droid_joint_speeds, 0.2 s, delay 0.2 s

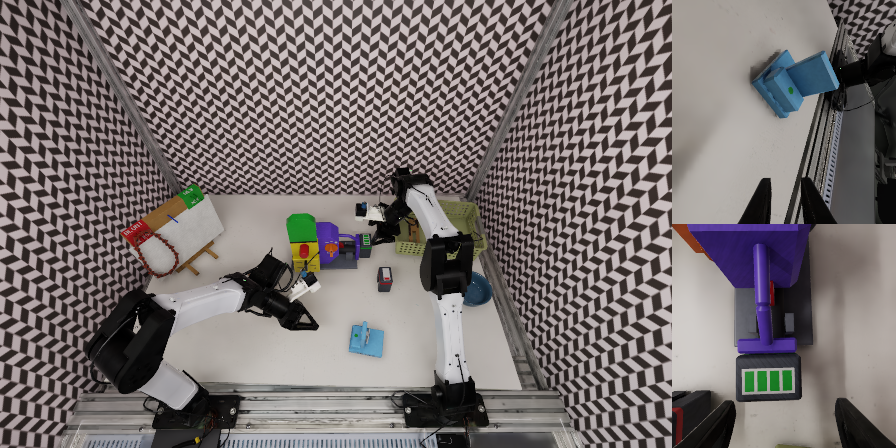R joints 7 137 132 -78 -29 -82, 475 -161 112, 2 50 -87, 100 0 3, 73. L joints -34 91 47 -23 52 1, 185 23 92, -25 -79 -57, -61 -33 72, 20. Camera -111 -40 878, 63 0 -78, -1 -100 0

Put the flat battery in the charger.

[0.01, 0.00, 0.00, 0.01, 0.01, 0.00, 0.22, 0.00, 0.00, 0.00, 0.00, 0.00, 0.00, 0.79]
